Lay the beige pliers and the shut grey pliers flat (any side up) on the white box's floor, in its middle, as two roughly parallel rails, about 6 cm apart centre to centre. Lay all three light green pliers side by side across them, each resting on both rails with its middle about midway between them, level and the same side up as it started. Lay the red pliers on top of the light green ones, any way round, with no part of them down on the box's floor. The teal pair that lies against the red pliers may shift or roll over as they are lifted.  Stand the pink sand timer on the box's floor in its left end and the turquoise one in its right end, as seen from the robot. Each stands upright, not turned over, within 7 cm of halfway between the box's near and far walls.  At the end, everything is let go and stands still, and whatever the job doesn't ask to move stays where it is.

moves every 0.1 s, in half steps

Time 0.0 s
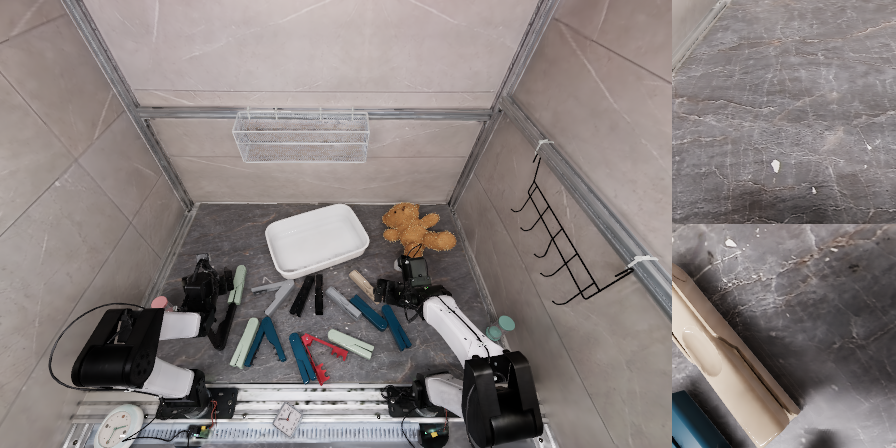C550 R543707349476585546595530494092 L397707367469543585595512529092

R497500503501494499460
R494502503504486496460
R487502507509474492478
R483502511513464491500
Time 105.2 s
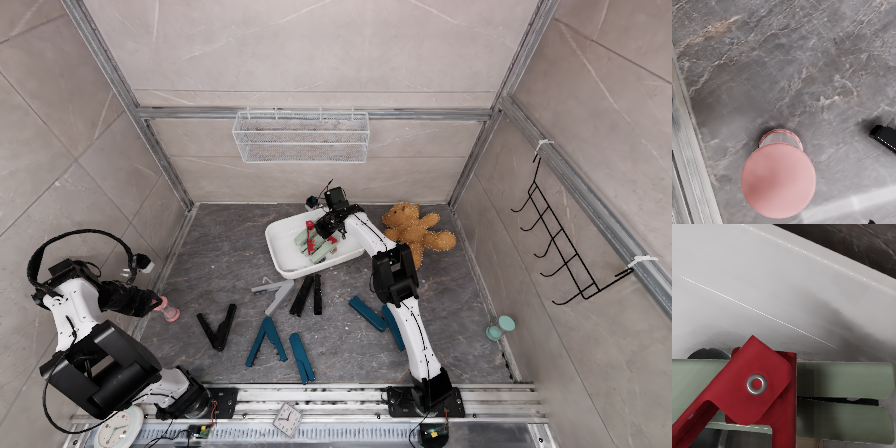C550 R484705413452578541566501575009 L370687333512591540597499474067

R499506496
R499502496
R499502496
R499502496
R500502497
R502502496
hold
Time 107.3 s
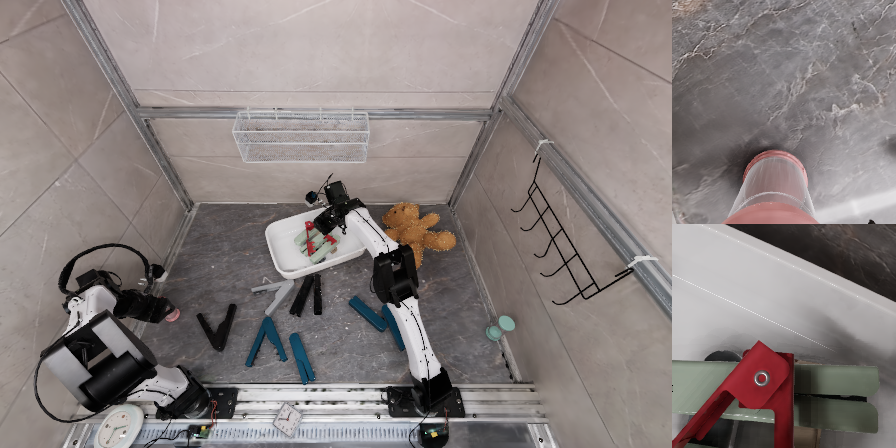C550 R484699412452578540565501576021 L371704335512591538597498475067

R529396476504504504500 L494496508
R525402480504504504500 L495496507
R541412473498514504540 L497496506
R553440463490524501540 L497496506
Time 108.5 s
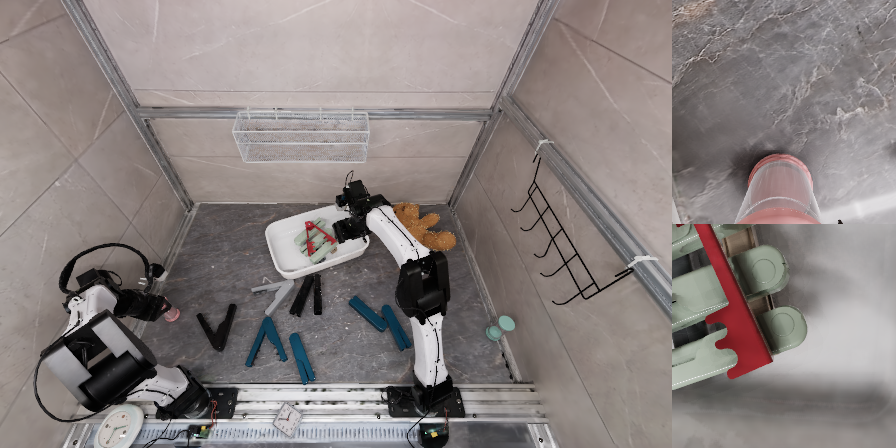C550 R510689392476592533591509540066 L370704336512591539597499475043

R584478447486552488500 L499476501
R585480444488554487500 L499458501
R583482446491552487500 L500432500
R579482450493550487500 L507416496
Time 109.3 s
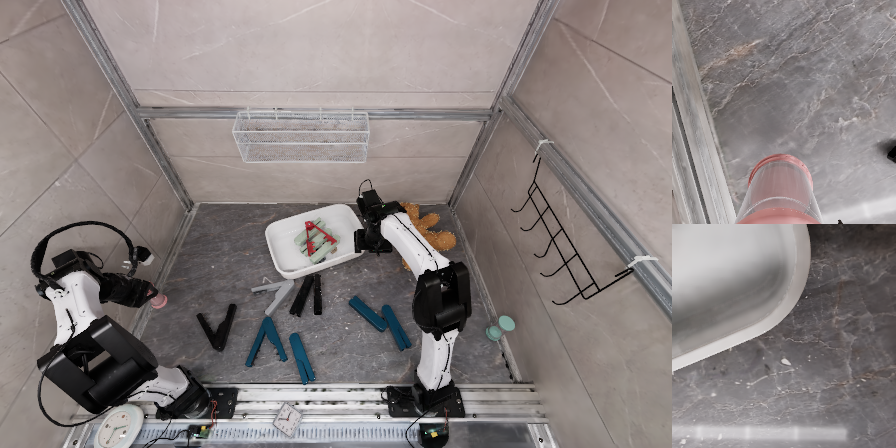C550 R530690378500597526600500498066 L368684339508590542597503475043

R565480459499540487500 L519466482495500494490
R570482455502544485500 L522496480492500491490
R582486444501550480500 L519504482493500493490
R587484442501552480500 L513502488496500496490
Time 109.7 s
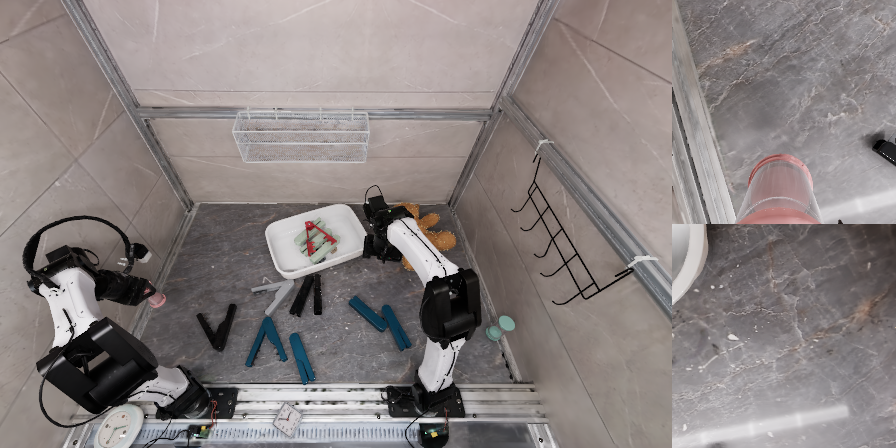C550 R539690371511597522598494479066 L369681337510591540597500475043

R590482444505554479500 L510500491
R590482444507554478500 L509500492
R590484442508554476500 L509500492
R589484443510554475500 L506500495
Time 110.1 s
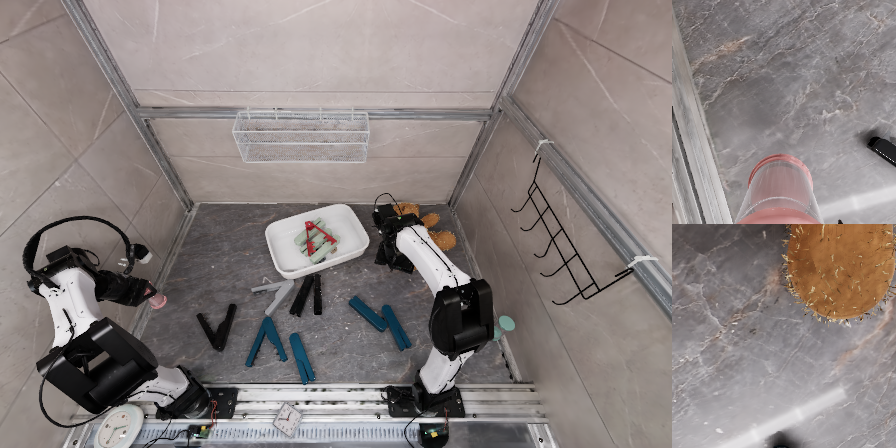C550 R551690363525595519589486456066 L370681337511591539597499475043

R590484442510554475500 L504500496
R590484442512552475500 L503500497
R590484442514552474500 L503502497
R590482442517550471500 L501504499
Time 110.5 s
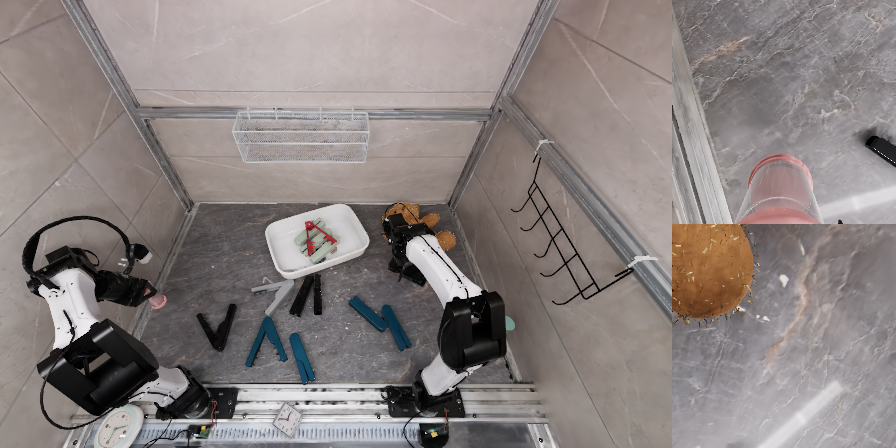C550 R561690355536592515576480438066 L370681336511591539597499475043

R590482442518550470500 L501504499
R590482442518550470500 L501504499
R590482442520548468500
R590480444521548467500
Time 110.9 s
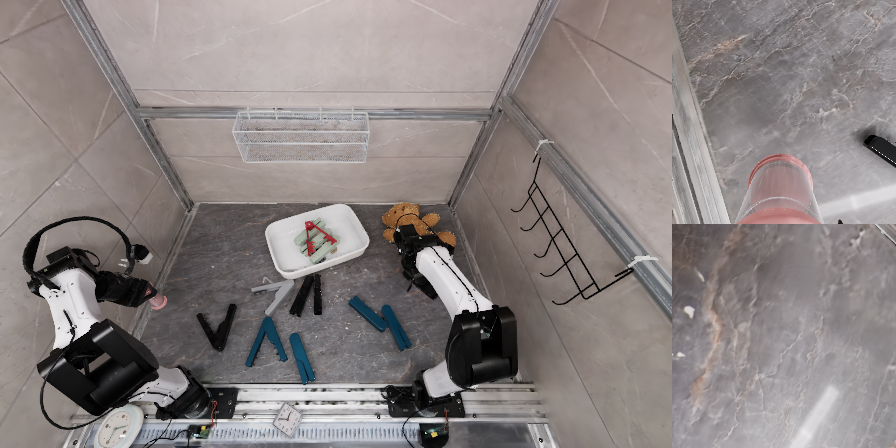C550 R575690345550586509554477419066 L370681336511591539597499475043

R589482443523546466500
R589480446527544464500
R587480447530542464500
R589478449530542464500
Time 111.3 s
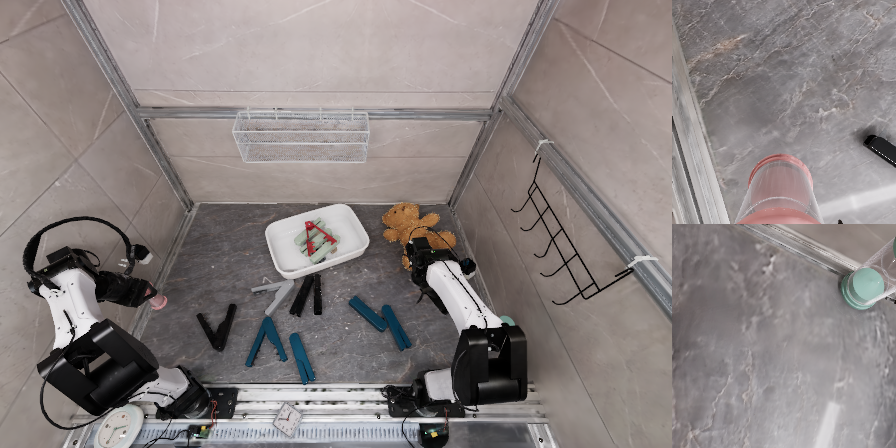C550 R587691335562578505532480408066 L370681336511591539597499475043

R587476450531540463500
R586478451531538460500
R586480454530534462500
R579482462528530466500
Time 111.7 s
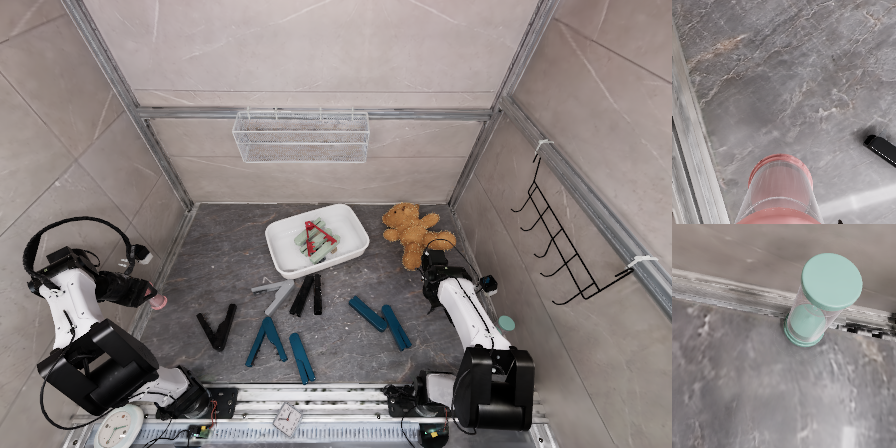C550 R599691326573569500511489401066 L370681336511591539597499475043

R569480472525524469500
R557486486518514475500
R550490495511506479500
R544492500506504483500
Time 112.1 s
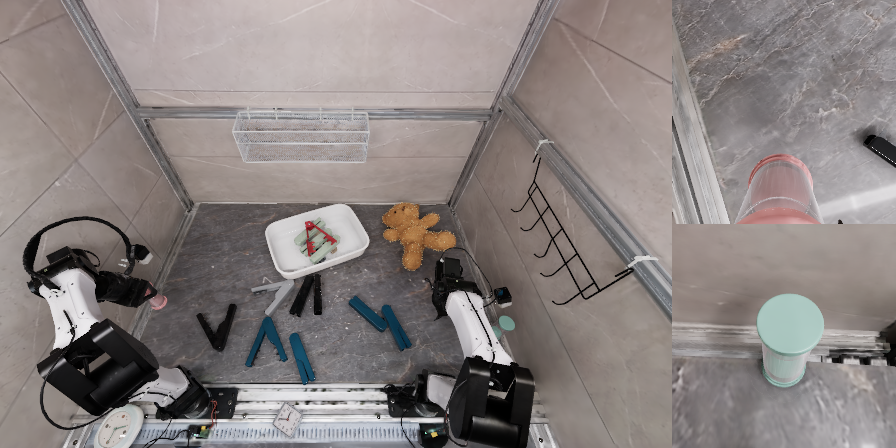C550 R607692323577564499502496400066 L370681336511591539597499475043

R537492502505502485500
R531490501503500486500
R528490498502500487500
R527490497502502487500
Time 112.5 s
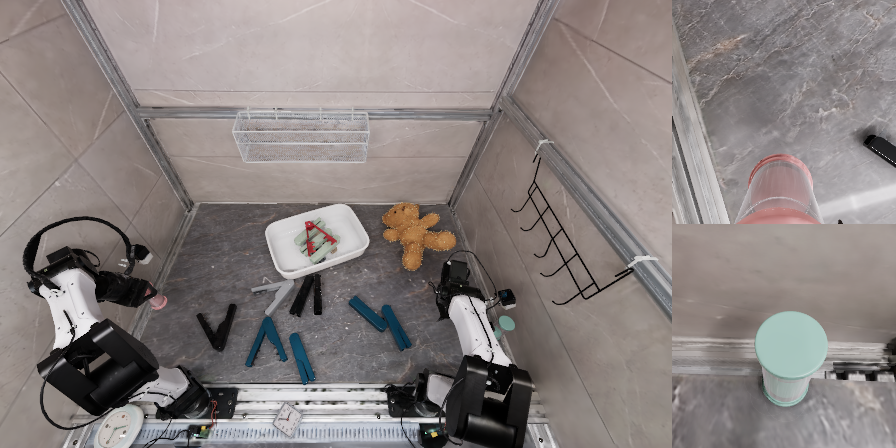C550 R610694323579562500501498400066 L370681336511591539597499475043

R526490498503502489500
R524492497503502489500
R519490497502502490500
R511486498502500490500
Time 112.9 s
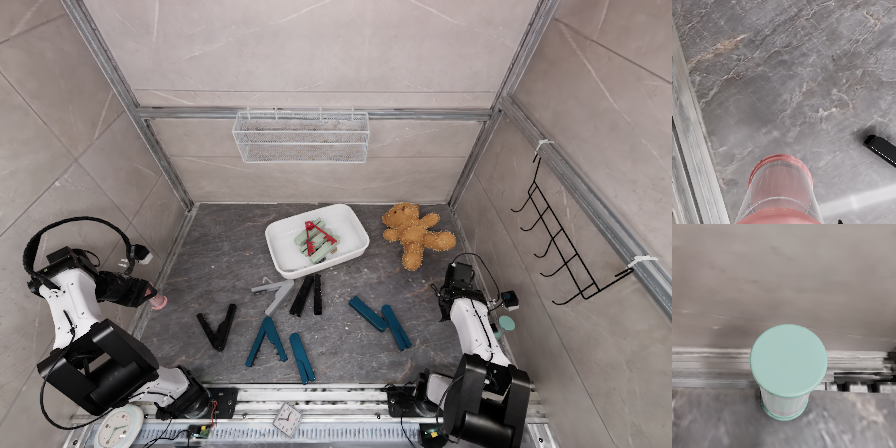C550 R613695323580561500501498400066 L370681336511591539597499475043

R507484499500500492500
R507486496502502493500
R507486496500502494500
R507486496502502493500
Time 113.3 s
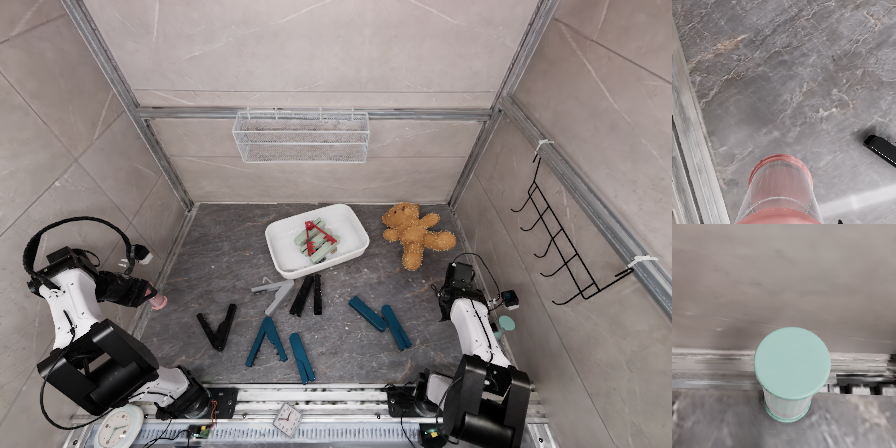C550 R613694323580560500502499400066 L370681336511591539597499475043

R507488496500502494500
R506490497500502494500
R504494496
R503496497
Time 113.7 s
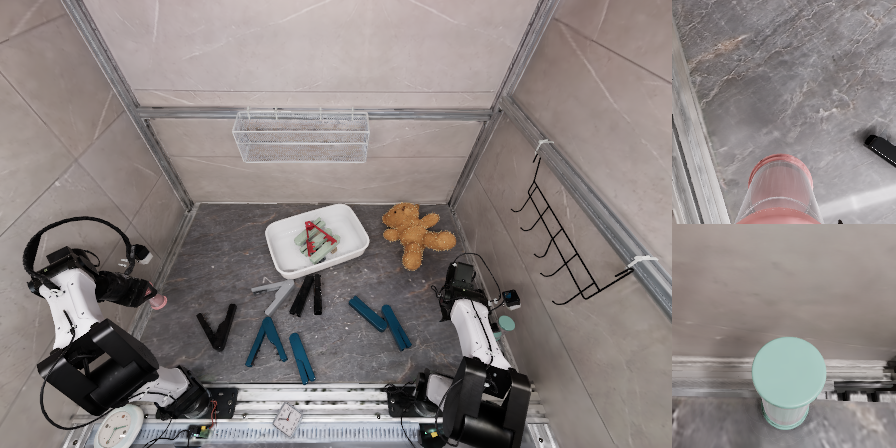C550 R614693323581558500501499400066 L370681336511591539597499475043

hold
hold
hold
hold
R514512498 L519500512501502499490
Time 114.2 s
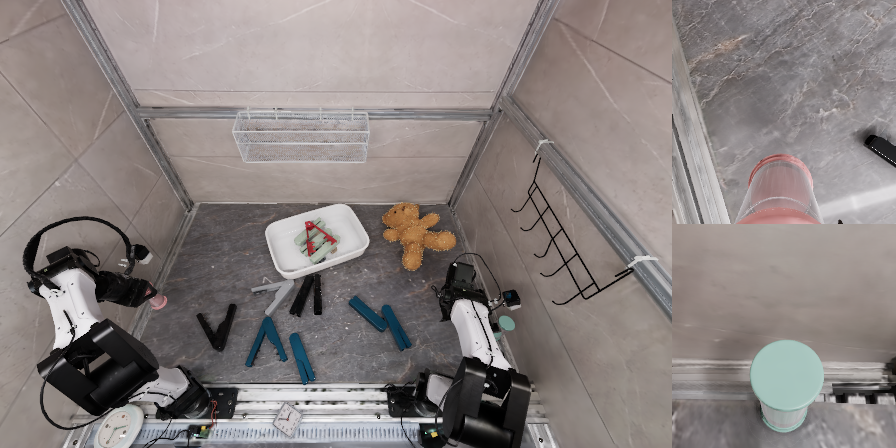C550 R614693322581558500501499400066 L370681336511591539597499475043

R530526494 L540500523503504500490
R541536498 L562498535504506499490
R543538509 L569496543506504500490
R544536522503492503500 L565496544506502500490
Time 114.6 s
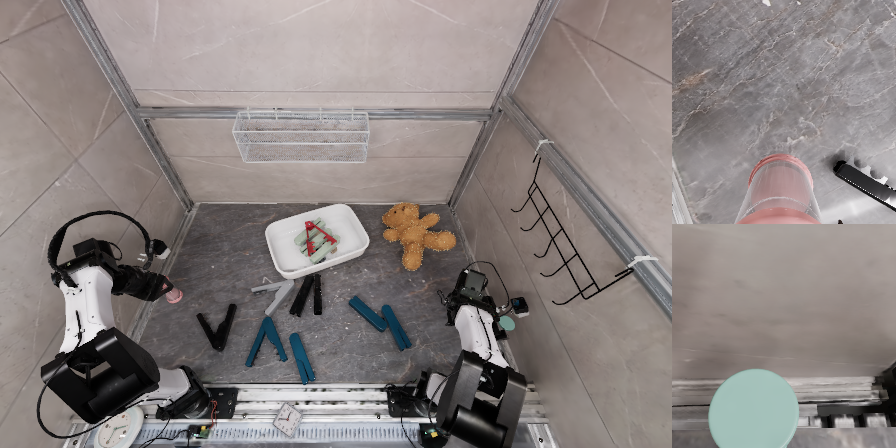C550 R621697319582557495496497400066 L382681342515590540595499468043

R540536526504490504500 L563498545504500502490
R534534526504490504500 L560498548504498502490
R531532525506490503500 L559496549504498502490
R520524525506490503500 L557496551504498502490
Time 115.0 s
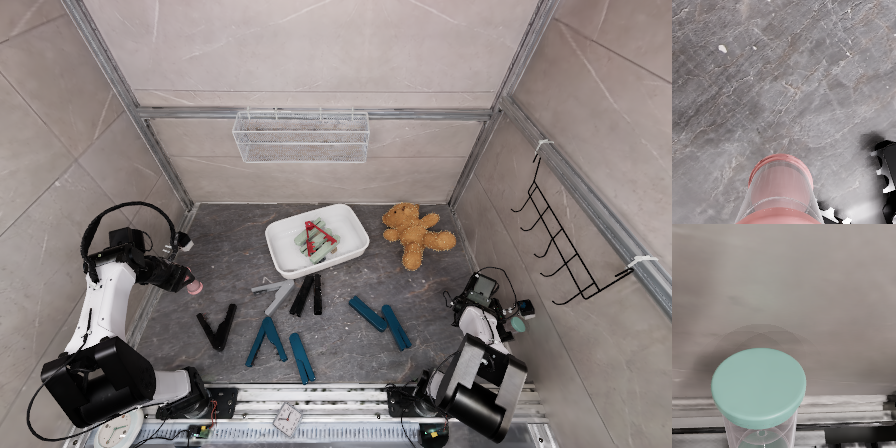C550 R627701319582557495497497400066 L394681348517590540593499463043

R509516522506490503500 L557496551506496503490
R500510521506492503500 L556496552506498503490
R499510517504494504500 L557498556
R497512514503494506500 L555500560503498503490
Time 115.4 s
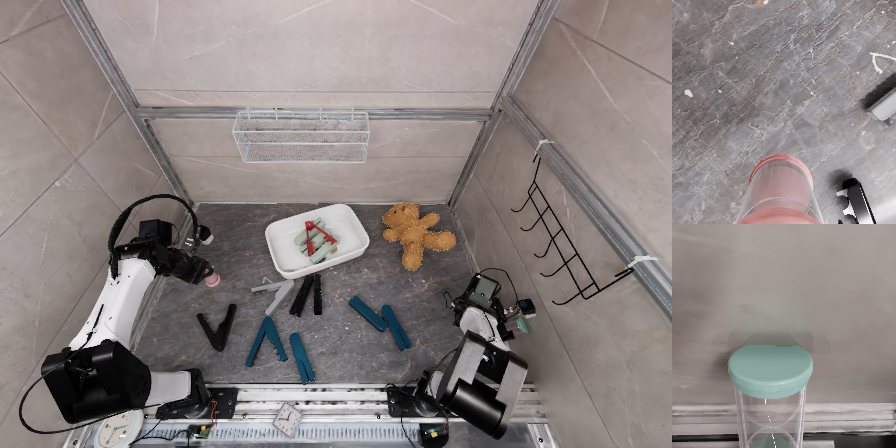C550 R628701320583556497498498400066 L407681354518590541591500459043

R495512513503494506500 L554498565
R497510511501496504500 L554490570506498503490
R498508507 L555484575507498502490
R498506504 L556484573507498502490
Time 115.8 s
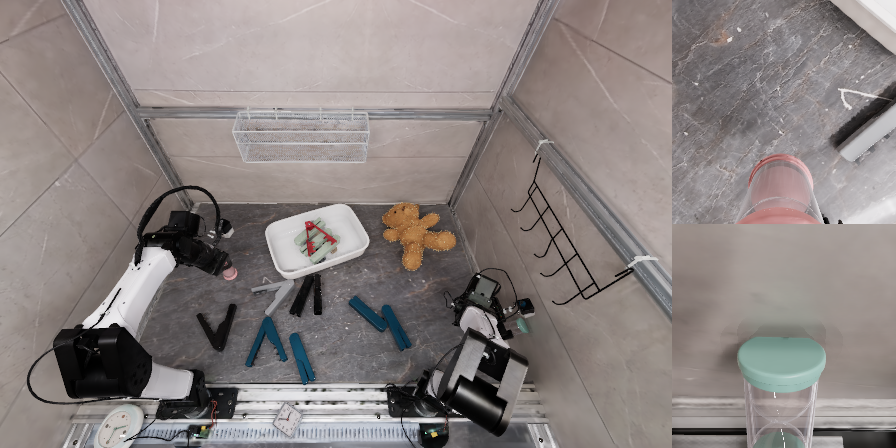C550 R628703321582558499500498400066 L417682361519590539590500456043

L558486575506500503490
L559488573506500503490
L559488573506500503490
R501498499500500500464 L559490573504500502490
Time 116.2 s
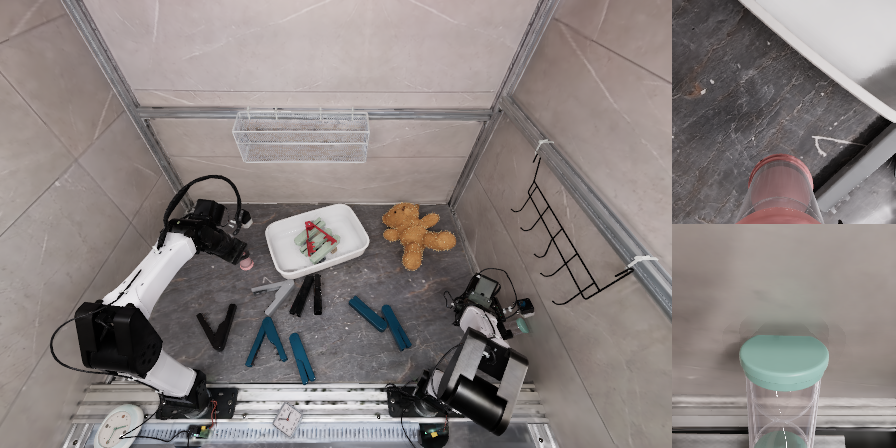C550 R628703322581558499500499400066 L429681369521590538588500453043

R501498499500500500464 L561490572504500502490
R500498500500500500480 L559492571503500503490
L561494566500502503490
L562498565498502504490
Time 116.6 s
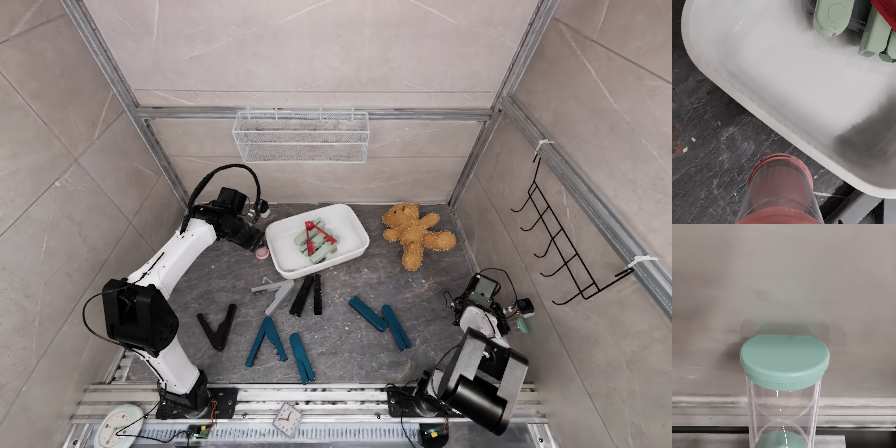C550 R627703322581558499500499400031 L442679380522589539586500449043

L560500562496502504490
L560506559493504504490
L560510556493504504490
L548512546493502504490
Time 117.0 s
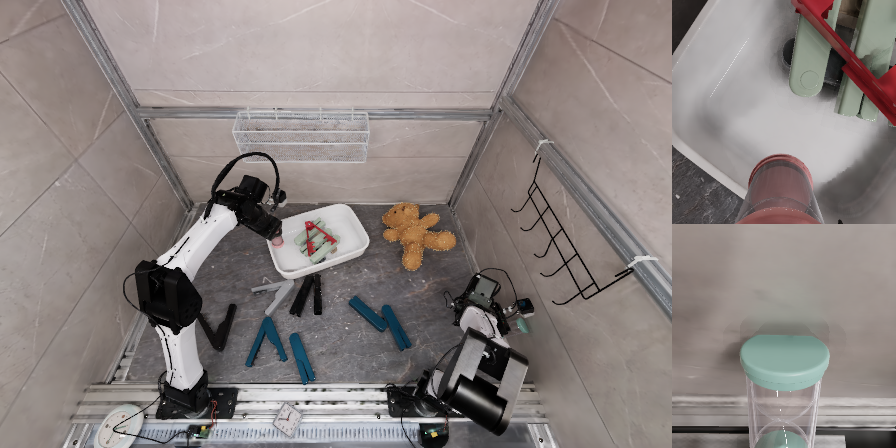C550 R627703322581558499500499400031 L452678389524590537584500446043

R499482499 L534544531493502504490
R499466499 L520570522493500504490
R499460501 L511574517494498505490
R484446504 L506590519
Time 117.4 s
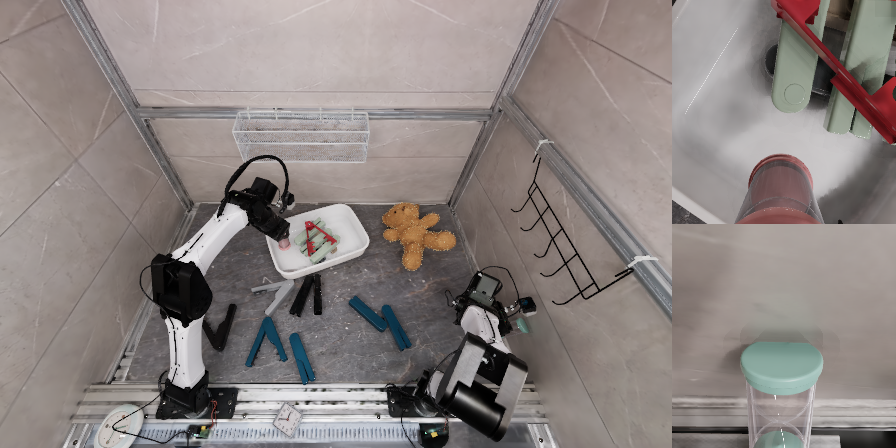C550 R627700322581558500500499400031 L457685391524591533583498445043

R467444500 L505598520
R465452497 L500584521
R455448492 L500566524
R447446486497506500500 L503550530508498500490
